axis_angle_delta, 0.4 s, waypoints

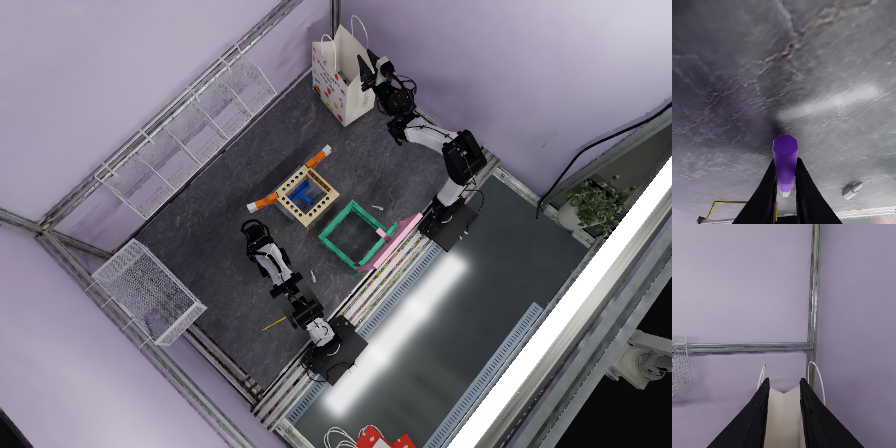R 479 -391 383, 89 -22 39, -25 -97 2, 30. L 298 236 21, -10 4 -99, -34 -94 0, 16. Camera -11 290 1498, 18 -20 -96, -74 -67 0

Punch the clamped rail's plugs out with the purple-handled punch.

right position: 0.0 0.0 0.0; gripper: 3.0
left position: -1.5 0.4 -0.1; rotation: 0.39 0.91 0.12 3.7; gripper: 0.0
